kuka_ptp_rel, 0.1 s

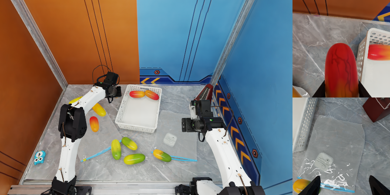R joints 1 66 59 -53 0 -1, 281 -296 189, 51 1 -86, 4 -100 1, 81. L joints -19 133 118 -40 -7 -21, 565 137 114, 58 -6 -81, 4 -99 11, 44. Camera -136 -58 890, 65 -1 -76, 0 -100 1

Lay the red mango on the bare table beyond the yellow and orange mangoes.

R: GRIP(81.6)
L: PTP_REL {A1 2.91, A2 1.31, A3 0.05, A4 1.15, A5 1.90, A6 2.20}
L: GRIP(33.3)
